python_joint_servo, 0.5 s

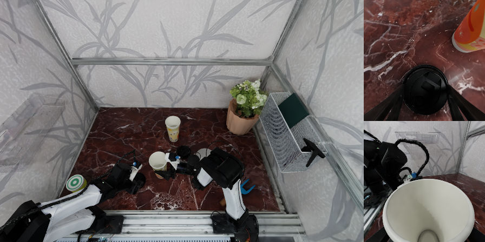R joints 41 116 29 85 -39 0, 243 47 122, 18 98 -2, 98 -18 -2, 79. L joints -33 61 14 -10 -1 -1, 201 178 23, 47 -29 -83, -52 -85 0, 73. Camera -121 -62 894, 64 0 -77, 0 -100 0
right.servo_j([0.711, 2.023, 0.512, 1.482, -0.676, 0.001])
right.gripper.move(0.079)
left.servo_j([-0.573, 1.062, 0.252, -0.172, -0.014, -0.016])
left.gripper.move(0.073)

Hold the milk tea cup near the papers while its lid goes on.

right.servo_j([0.711, 2.023, 0.512, 1.491, -0.676, 0.001])
right.gripper.move(0.078)
left.servo_j([-0.572, 1.052, 0.265, -0.193, -0.013, -0.015])
left.gripper.move(0.071)
